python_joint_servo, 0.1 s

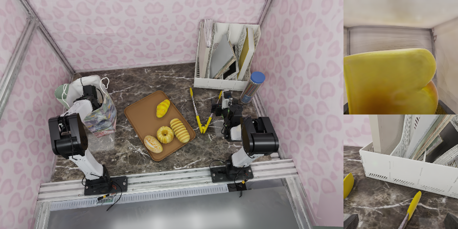R joints -5 88 13 62 -7 -4, 372 -315 105, 97 4 -24, 5 -100 5, 93. L joints 5 103 64 -32 -3 -8, 386 350 39, 32 8 -94, 24 -97 0, 86. Camera -176 -10 979, 48 -3 -88, -9 -100 -2
right.servo_j([-0.095, 1.542, 0.235, 1.074, -0.122, -0.074])
right.gripper.move(0.093)
left.servo_j([0.081, 1.793, 1.116, -0.557, -0.060, -0.132])
left.gripper.move(0.086)

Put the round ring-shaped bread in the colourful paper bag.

left.servo_j([0.079, 1.772, 1.117, -0.578, -0.063, -0.133])
left.gripper.move(0.087)
